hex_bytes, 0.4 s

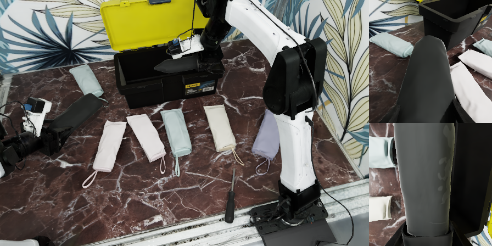R 42 539 592, -27 94 19, -25 -26 93, 52. L -354 603 390, 42 48 77, 89 -4 -46, 54. Camera 722, 0 83 56, 100 0 0

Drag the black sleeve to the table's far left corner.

7C891095E7F477F6E6DFE7975AF86297F7EE7247AF
